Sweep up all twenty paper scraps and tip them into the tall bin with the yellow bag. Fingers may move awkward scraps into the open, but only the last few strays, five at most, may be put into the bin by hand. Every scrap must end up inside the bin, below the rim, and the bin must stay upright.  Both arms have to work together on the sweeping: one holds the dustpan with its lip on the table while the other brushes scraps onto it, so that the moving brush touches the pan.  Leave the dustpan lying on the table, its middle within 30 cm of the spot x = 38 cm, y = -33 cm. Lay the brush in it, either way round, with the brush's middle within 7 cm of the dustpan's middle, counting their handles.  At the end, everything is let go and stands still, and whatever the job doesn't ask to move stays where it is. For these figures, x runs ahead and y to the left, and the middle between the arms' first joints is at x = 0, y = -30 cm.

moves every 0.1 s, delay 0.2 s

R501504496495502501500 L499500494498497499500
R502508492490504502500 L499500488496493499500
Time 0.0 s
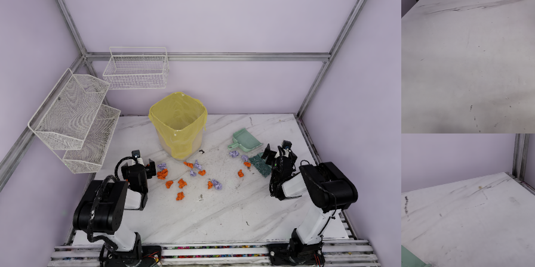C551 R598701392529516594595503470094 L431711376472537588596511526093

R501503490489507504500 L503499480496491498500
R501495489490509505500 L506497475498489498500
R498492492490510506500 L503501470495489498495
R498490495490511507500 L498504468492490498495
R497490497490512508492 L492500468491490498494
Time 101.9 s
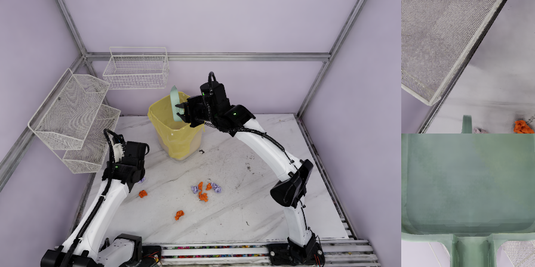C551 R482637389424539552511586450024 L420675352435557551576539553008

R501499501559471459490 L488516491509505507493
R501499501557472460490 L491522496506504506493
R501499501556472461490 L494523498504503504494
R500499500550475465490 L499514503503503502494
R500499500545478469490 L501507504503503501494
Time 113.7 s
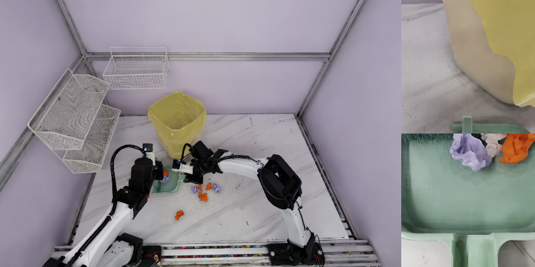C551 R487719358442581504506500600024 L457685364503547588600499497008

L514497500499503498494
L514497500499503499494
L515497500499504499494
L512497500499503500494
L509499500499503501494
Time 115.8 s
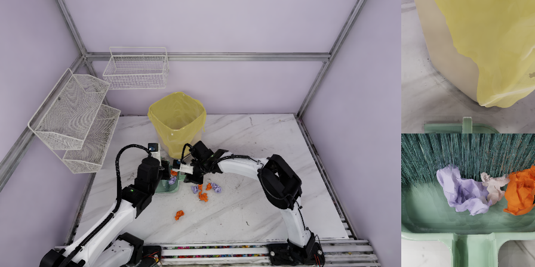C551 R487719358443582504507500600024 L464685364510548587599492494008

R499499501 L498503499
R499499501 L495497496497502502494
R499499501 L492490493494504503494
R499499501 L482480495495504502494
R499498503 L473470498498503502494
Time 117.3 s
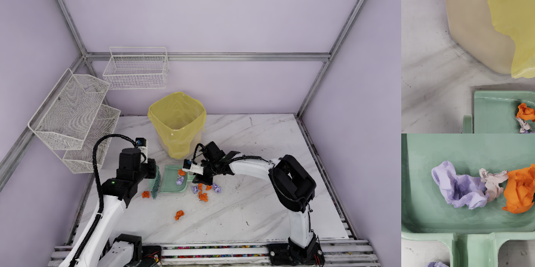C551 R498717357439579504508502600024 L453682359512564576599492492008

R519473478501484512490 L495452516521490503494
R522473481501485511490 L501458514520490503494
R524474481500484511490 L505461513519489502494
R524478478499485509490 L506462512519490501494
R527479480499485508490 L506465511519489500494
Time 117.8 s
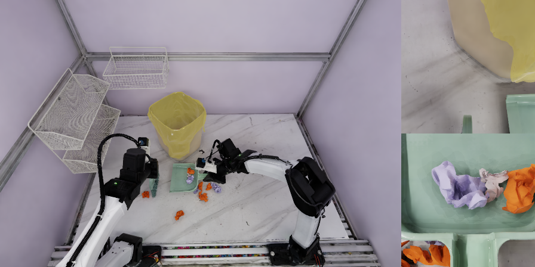C551 R510712357434575502502500600024 L455679359506562578600499493008

R528479480499485508490 L506468510518488500494
R524480480498485508490 L507470510518489499494
R526481480498486507490 L506473510517489499494
R528482480498485506490 L505477510516488500493
R526481481498486506490 L507478509515488499494
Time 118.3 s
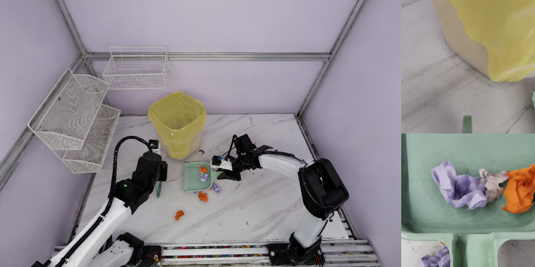C551 R525710358433574498497500600024 L462678357501559581600506494008

R528478484499486506490 L507480508515488499493
R527475487500486507490 L506480507514487499494
R527472490501486508490 L506481506514487499494
R529476492501487506490 L507481505513486499494
R529481492500487504490 L508479504513486499494
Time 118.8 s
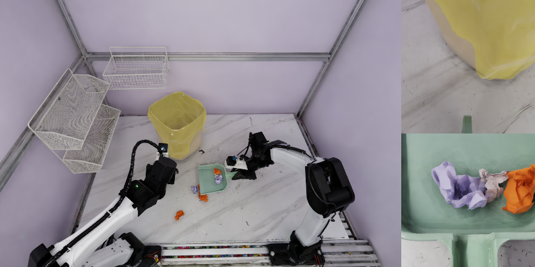C551 R542710358437577493491501600024 L468679355494557582599514497008

R530486492499487502490 L509476504514485499494
R519490490498489502490 L505473506514487497494
R521496490499490500490 L507474505514486497494
R523499492500490498490 L511476503513486498494
R526500496501491497490 L517478502512488498493
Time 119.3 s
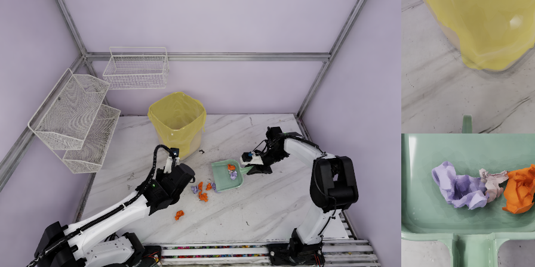C551 R558707362440580493485498599024 L473681352485556582597523502008

R520505493499493497490 L520480500512487499494
R510510486497493498490 L521481498511486499493
R500506484496494501490 L526482496511486500493
R494503484495495503490 L527484495511487500494
R492500485495495505490 L525486496511487500494
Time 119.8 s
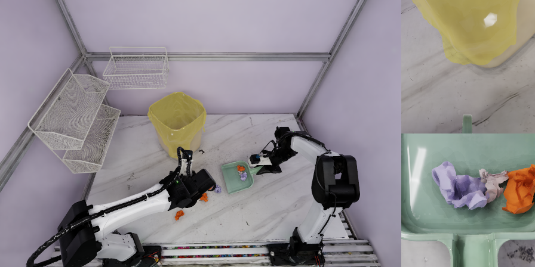C551 R569711364448585494481496598024 L484681349477555580595529508008

R490499486495496506490 L526487497511489499494
R490498486495496506490 L524490500511491499494
R490498486495496506490 L521492503511493499494
R490497487495497506490 L513491506511495499493
R491503490496498505490 L508494508511497497494
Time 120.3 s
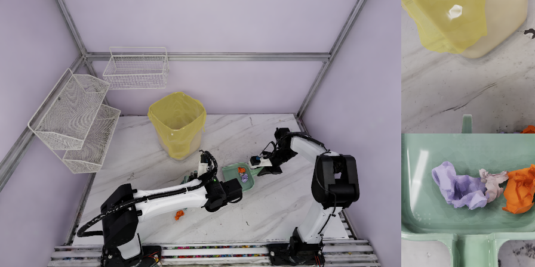C551 R570712363450586493479496598024 L498682345467554578593534516008

R492507494498499504490 L505497509512498496494
R494510499 L505499509512499495494
R496509503502499502490 L505502510512499496493
R496506506503499502490 L505501509511499496494
R496504505503499502490 L505499509511499497494
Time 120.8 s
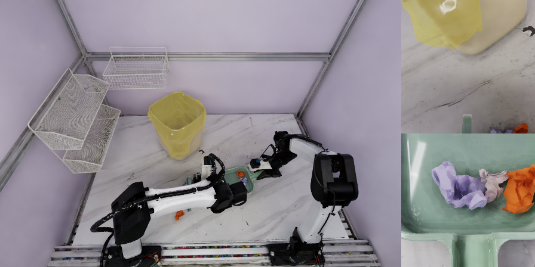C551 R568714359447584487478501598024 L500684345465554577592533519008

R496505503 L504500509510499498494
R497506501501500501490 L502502508510499499494
R497506500 L501502508510500500494
R497504502 L501499508510500499494
R497502503 L503497508510500498493
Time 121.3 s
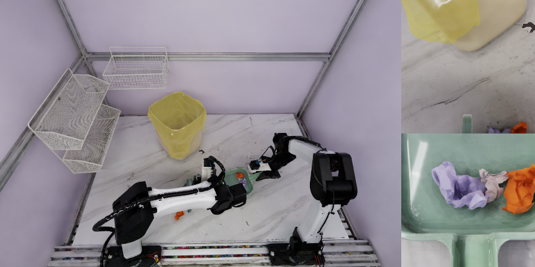C551 R568716359446583487477500597024 L500688345465554577592533519008

R497500504 L503497508509500498494
R497500504 L504497507508500498494
R497500503 L504496507508500498494
R497500503 L504496507508499497494
R498500502 L503496507507499498494
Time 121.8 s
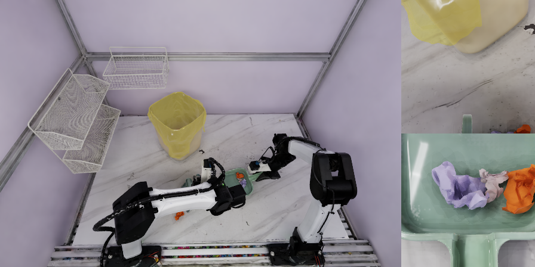C551 R568717359446583488477500597024 L499688345464551578592534520008

L502496505506499498494
L501497504505500499494
L500497503503500500494
L499497501
L499497501
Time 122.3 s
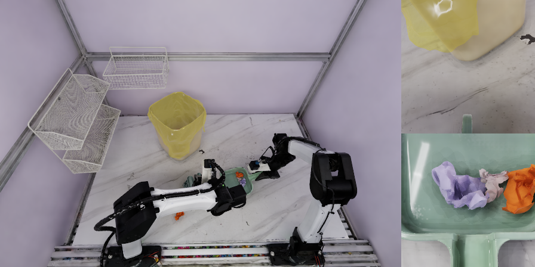C551 R568717360446583489477498597024 L500688347465548581593531522008

hold
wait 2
R500503500
R500506500500500499490
R500505500 L514500502
R501503501 L527502505499499501494
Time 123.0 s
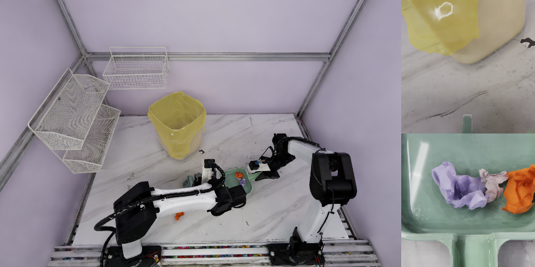C551 R568718360446583488478499597024 L500688347465547581593531522008

R502502502 L540502509
R502502502 L544503509500499499493
R502502502 L532501505
R502502502 L532499504500500494493
R502502502 L535498505501500491494
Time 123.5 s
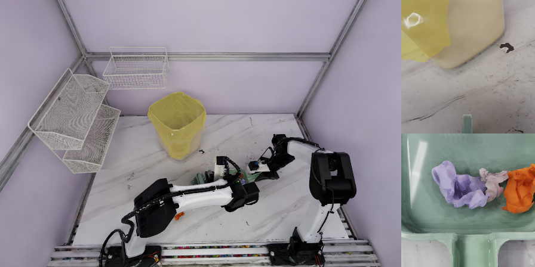C551 R567718359445583488478499597024 L512688351465546581592531522008

R502502502 L528499503500500493494
R502502502 L528498503501501490494
R502502502 L527497502501501487494
R502502502 L530495503501501484493
R502502502 L532495504501501483494
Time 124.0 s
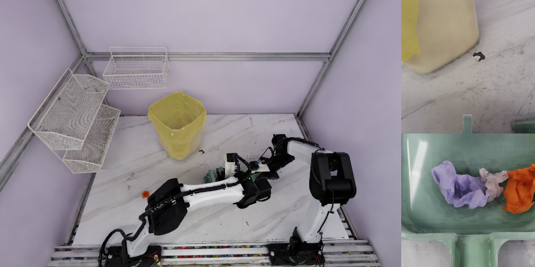C551 R567718359445583488478499597024 L522686353468546583594524523008

R502502501 L532499503500501485494
R502502501 L531503503499501487494
R502502501 L528506501499501490494
R502502501 L525508500498501490494
R502502501 L523507500498501490494
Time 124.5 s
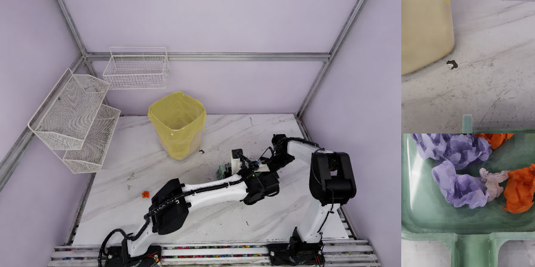C551 R567718359445583488478499597024 L532683356476546585597508523008

R502501501 L522506500499501489493
R502501501 L521506500499501489493
L521507500498501489494
L523508500498501489494
L521508499498501490494
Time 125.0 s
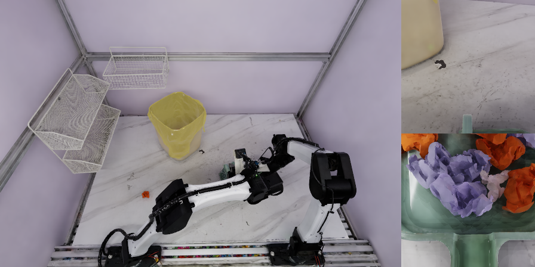C551 R567718359445583488478500598024 L535683357478546586597504523008

L518510498497501491493
L515512497497501492494
L515512497497501493494
L515512497497501492494
L514512497497501493494
L514512497497501492494
L514512497497501492494
L514512497497501493494
L513512497497501493494
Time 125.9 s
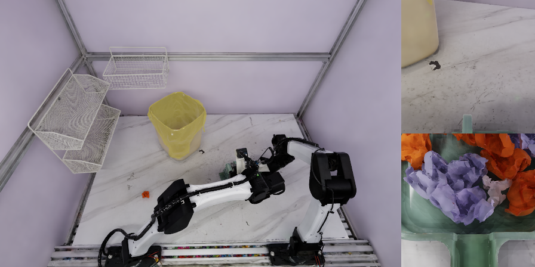C551 R567719359446583488479500598024 L537682357479545587597501523008

L512512498496501493494
L511510499496500493494
L510510499496500493494
L509510499496500493494
R498499500 L507511498495501494494
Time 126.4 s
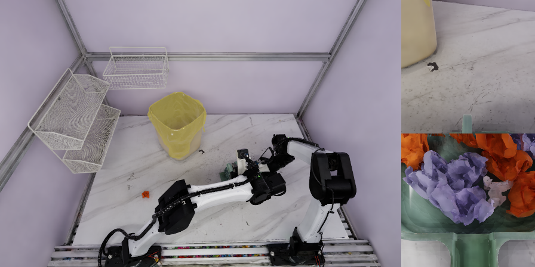C551 R568719360446584488478500598024 L538682357479544587597501523008

R498499500 L507511498495501495494
R498498500 L506510498495501495494
R497498500 L506510498495501495494
R498498500 L506511498495501495494
R498498500 L506511498495501496494
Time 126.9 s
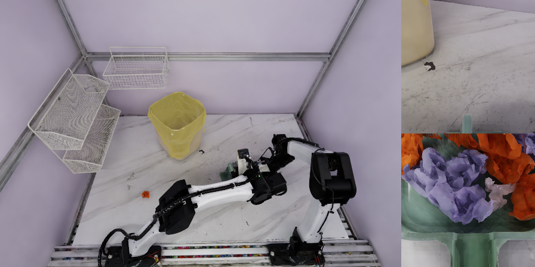C551 R568719360447584489478499598024 L539682357479544588597499523007

R498498499 L505511498495501496494
R498498500 L505511498495501496494
R498498499 L505511498495501496494
R498498499 L505511498495501496494
R498498499 L505511498495501496494
R498498499 L505511497495501497494
R498498499 L504511498495501497494
R498498499 L504511497495501497494
R498498500 L499500496495501497494
R498498500 L493488495495501498494
R498498500 L482480492494501498494
R498498499 L470471489495501498494
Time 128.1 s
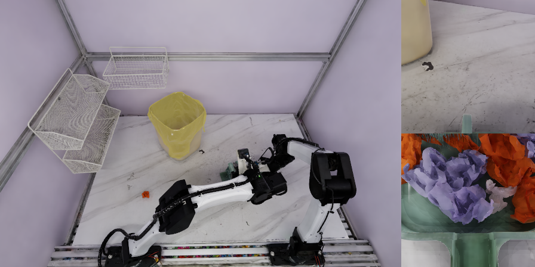C551 R568719360447584489478499598024 L539682358480544588597498523007

R498498500 L466469489495501499494
R499490499498502503490 L462462493499500503494
R500483499496504505490 L462455497504500506494
R501484499495504504490 L456460499506499510494
R501487498495504503490 L452467499507499514494
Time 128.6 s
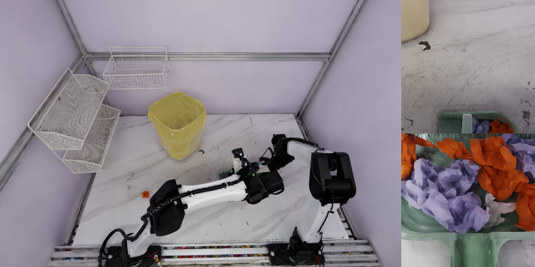C551 R567719360446583489474496596024 L537682354487554583597490522007

R496487492494509504490 L443473499507499516494
R489484487493513506490 L435476498508499517494
R489483487492514506490 L440474500508499517494
R482482483494515506490 L438473501508499518494
R476484480495516506490 L437474502509500519494
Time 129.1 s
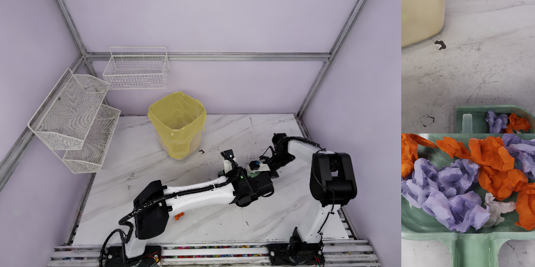C551 R566715359442581489475495597024 L527680350487555582597490522008

R470486474495517507490 L428478499508500522494
R476486483495515507490 L439476502508499521494
R479489486496517506490 L441472503509499519494
R479494484495519504490 L439470502510499519494
R477496476494520504490 L428471499510499521494
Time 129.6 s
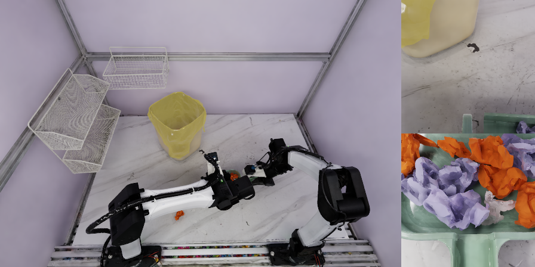C551 R557711351437577495485495599024 L513681348485555582598497520008

R481494485495517503490 L439468501510499519494
R485496490496519502490 L439468501510499520494
R486499489496521500490 L437471501510499521494
R486501482497522498490 L428473499509499523494
R491500491498520497490 L439472500510498521494
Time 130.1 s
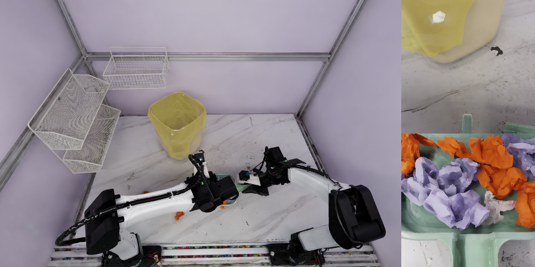C551 R549710341433575500498498600024 L499680346484554582598503518008

R493500497498521497490 L440471500510499521494
R493502497498522496490 L438474499509499523494
R490503490499521496490 L428476498508498525494
R494501497500519497490 L441474498508498522494
R494499500500520497490 L442477497507498522494
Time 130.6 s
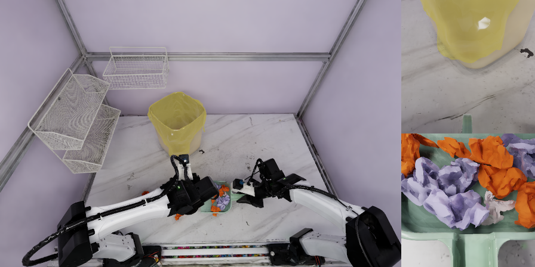C551 R542710330436577506510501600024 L484679345482552583598510515008

R493499500501520496490 L440481496506498523494
R490499495501519496490 L434484494505498523494
R487498493502520497490 L432485492503498523494
R484497494502522497490 L435489491502498522494
R488496500503520499490 L446493492500498521494
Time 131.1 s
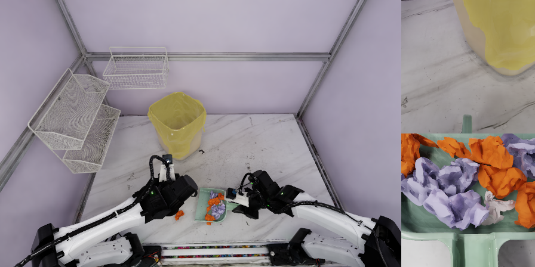C551 R537710321441581509517501599024 L468676344479548585597517514008

R484494499503520499490 L453500491499496520494
R479492498503520500490 L457504490499495518494
R480490501503517501490 L462504491499494516494
R478490504504515503490 L470510491498495517494
R477488508505514505490 L477509493498496517494
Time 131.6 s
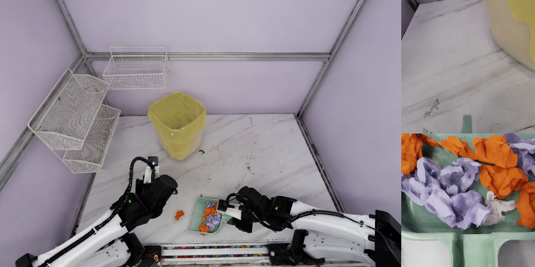C551 R532713310449586510522501598024 L455677343475548584596524515008

R476489505505511505490 L479511493498496517494
R477491511505510508490 L479510494500495515494
R480492518505511509490 L480508495502495513494
R482494520505511510490 L480506495504495511494
R485496519505511509490 L480502496504495511494
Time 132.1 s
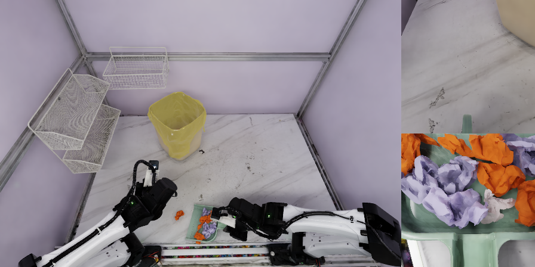C551 R528715305454588510524501597024 L454683342472550582595530514008

R489498517505510507490 L480500495504495511494
R494501515504510505490 L480503494502496511494
R496503514504510504490 L480505492500496512494
R497504513503510504490 L480507492499497512493
R498503513503510504490 L481507491498497511494
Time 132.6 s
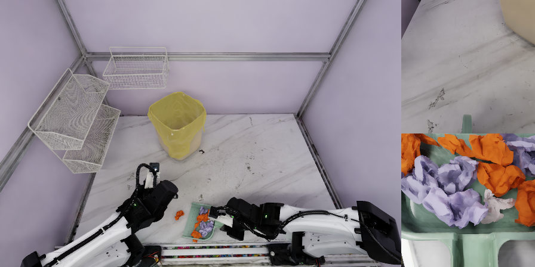C551 R526716307451586512525501597024 L453687343470547583594530516008

R499503512503509503490 L481506491498497511494
R500502512502509502490 L481503492498497511494
R500501512502509502490 L481501492499497511494
R500501512502509502490 L481501492499497511493
R500501511502509502490 L481501492499497511494
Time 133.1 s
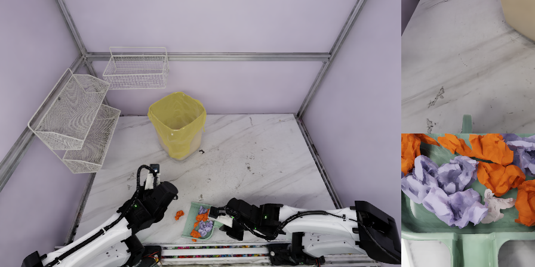C551 R525717307450585513525500597024 L453688342470547583594531516008

R500501511502509502490 L481502492498497512494
R500501510502508502490 L483503493498497512494
R500500508502506501490 L485502494498497511494
R500499506502505501490 L489500496498498508493
R500499505501503500490 L493499497499499505493
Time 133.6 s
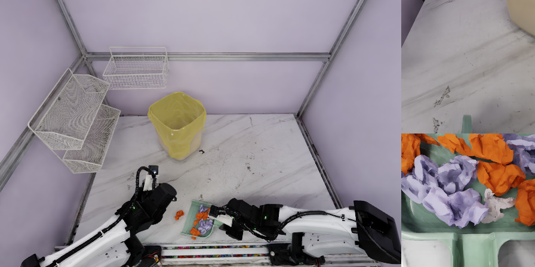C551 R525717308449585515530500596024 L451688341468546583592534517008

R500499503 L497497500
L500495501
L501495502503499498493
L501494503503499497494
L502494503503499497493
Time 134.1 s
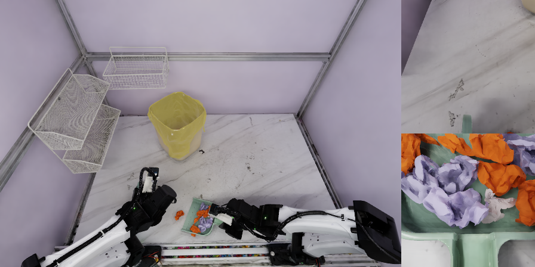C551 R525717309450585518533500594024 L448690340464546581589543515008

L502495503503499497493
L502495503503499497494
L502495502502499497493
L502496502
L502497501
L501496501
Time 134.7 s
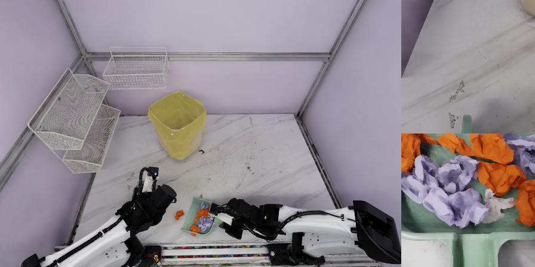C551 R525717310450585518534499594024 L448689340464546581589542516008

L501497501
L501497501
hold
hold
hold
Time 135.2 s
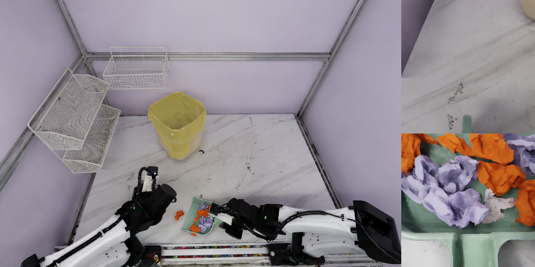C551 R525717310450585518533499594024 L448688340464545582590540518008

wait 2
R499502499 L515501497500508501493
R499505499500499501490 L531502495500516501494
R499505499 L529502495500515501494
R500505499 L532502492500517500494
R501504498 L534503489500519501493
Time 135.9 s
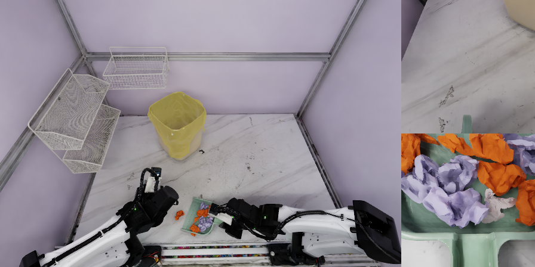C551 R525718310450584518533499594024 L454688340471545585591539510008

R501504498 L529503490499517501494
R501504498 L530504487499518502494
R501504498 L532506484499519502494
R501503498 L528506485499517502494
R502503499 L528506484499514500494
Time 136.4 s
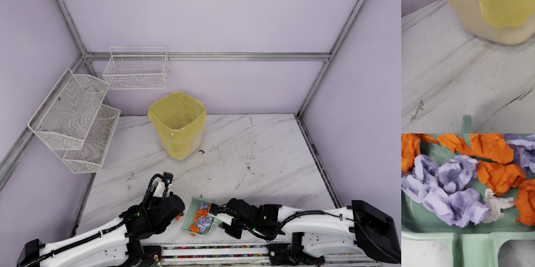C551 R524718310449584519533499595024 L465687337489544589592539491008

R502502499 L529507482499513499494
R502502499 L538505480499511497494
R502502499 L540503481498506496493
R502502499 L528500489499501496494
R502502499 L522495491496500489494
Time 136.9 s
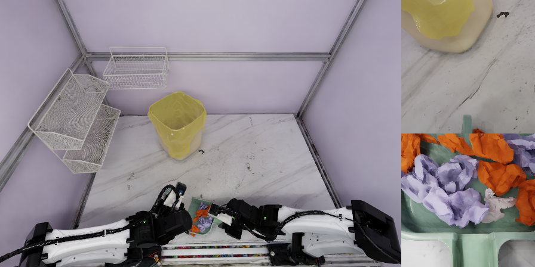C551 R524718310448584519532499595024 L480689330509545589588538472008

R502502499 L517492490494501482494
R502502499 L521489489492502477494
R502501499 L523489487491503476493
R502501499 L525493488491503478493
R502502499 L526496488492503481494
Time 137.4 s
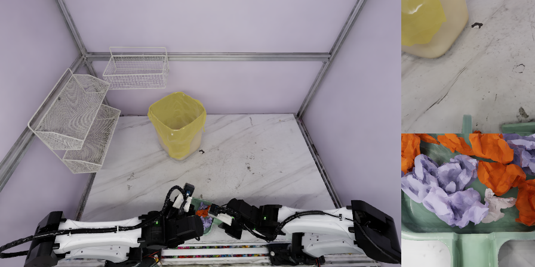C551 R524718310448584519532499595024 L489686327516546587593523471008

R502501499 L521499490494503486493
R502501499 L519503490495503491494
R502501499 L517504490496503494493
R502501499 L517504491496504495494
L517503491496503495493
